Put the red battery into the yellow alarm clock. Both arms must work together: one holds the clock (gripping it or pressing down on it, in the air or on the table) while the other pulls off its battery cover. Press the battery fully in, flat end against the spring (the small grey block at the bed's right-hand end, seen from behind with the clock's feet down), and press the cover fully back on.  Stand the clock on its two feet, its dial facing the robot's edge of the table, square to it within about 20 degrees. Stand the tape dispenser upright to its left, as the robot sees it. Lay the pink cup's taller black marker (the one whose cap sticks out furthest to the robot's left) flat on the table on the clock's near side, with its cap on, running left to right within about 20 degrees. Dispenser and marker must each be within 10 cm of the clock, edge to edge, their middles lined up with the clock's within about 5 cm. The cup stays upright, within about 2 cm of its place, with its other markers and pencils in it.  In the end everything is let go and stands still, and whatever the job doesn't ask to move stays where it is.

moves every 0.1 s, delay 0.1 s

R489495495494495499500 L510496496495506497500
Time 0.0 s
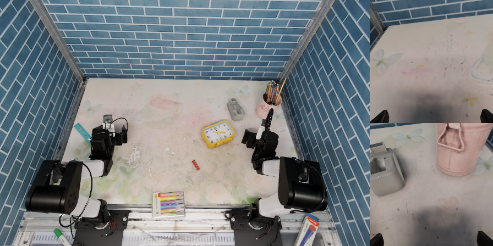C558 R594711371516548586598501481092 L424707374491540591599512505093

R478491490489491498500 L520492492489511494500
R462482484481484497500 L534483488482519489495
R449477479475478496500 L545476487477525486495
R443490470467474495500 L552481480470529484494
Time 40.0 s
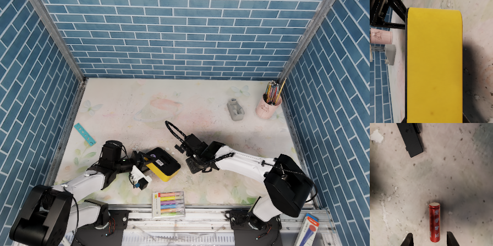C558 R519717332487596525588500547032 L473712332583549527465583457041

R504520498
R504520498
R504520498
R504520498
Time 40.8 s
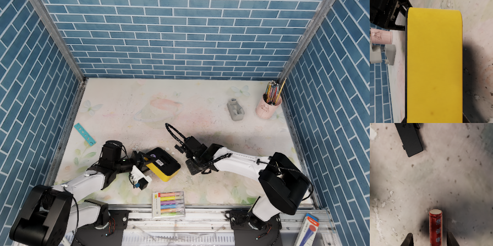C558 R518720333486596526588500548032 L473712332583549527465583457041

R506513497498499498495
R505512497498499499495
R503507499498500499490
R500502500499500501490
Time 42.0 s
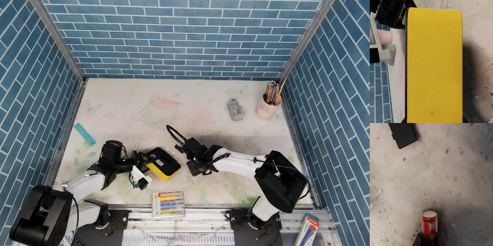C558 R520724332488596524588500548013 L473712332583549527465583457041

hold
hold
R499488500
R498477501
R483466510497497503500
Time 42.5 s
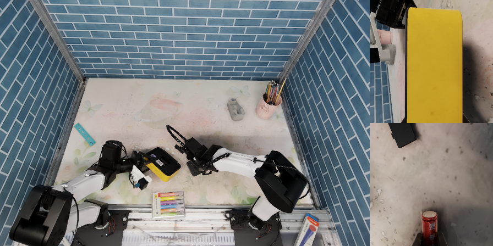C558 R520723332489597523588499548013 L473712332583549527465583457041

R468458519496495507500
R456458525493492511500
R456469522489490510500
R460482508481484513500
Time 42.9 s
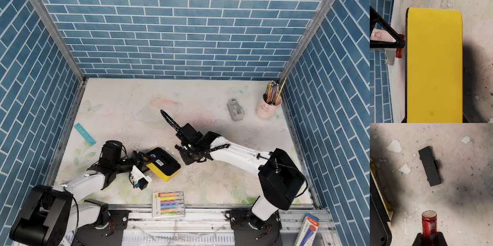C558 R507708342476595521585510552013 L473712332583549527465583457041

R461486497477479518500
R464491485475476522500
R464494478475475524500
R468503472481480519500
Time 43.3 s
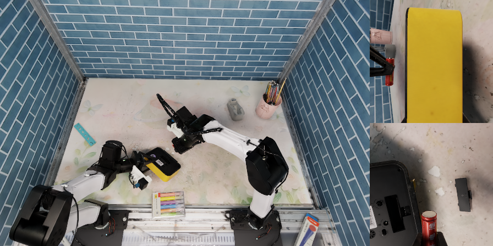C558 R496705343457590496570536562013 L473712332583549527465583457041

R472508470487487513500
R481506477493492508500
R487504485496495505500
R491502491497497503500
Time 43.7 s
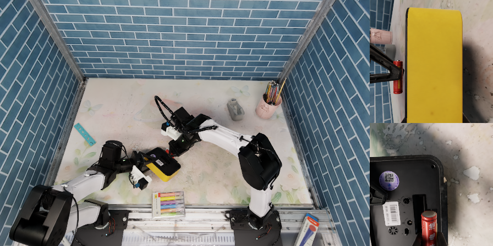C558 R491707338450585484561548564013 L473712332583549527465583457041

R494503495498498502500
R495503495498498502500
R495503495498498502500
R496503495
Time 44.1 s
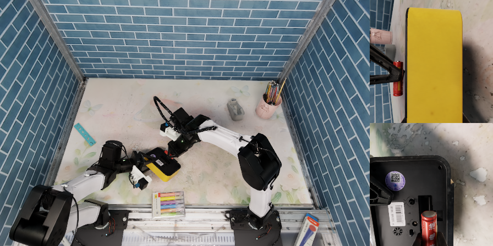C558 R490706337449584483559549564013 L473712332583549527465583457041

R498504496
R499503497
R500502499
hold
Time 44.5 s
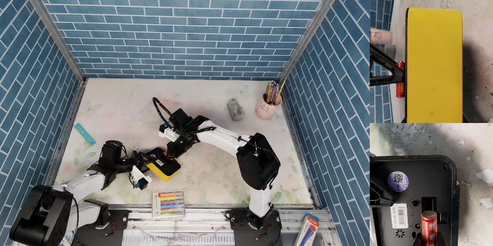C558 R489707336448584481558550564013 L473712332583549527465583457041

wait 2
R499504498
R497507497
R496509496
R495508497
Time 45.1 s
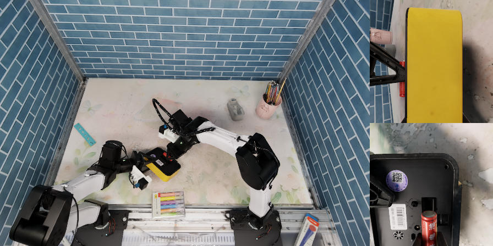C558 R489709335449584481557550565013 L473712332583549527465583457041

R496506499
R497506500
R497507500
R498507500
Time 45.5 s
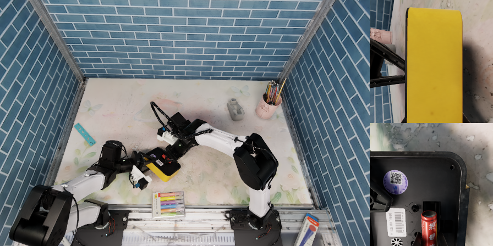C558 R487711334448583481557550565013 L473712332583549527465583457041

R498505501
R499502502
R500502502
R500502501
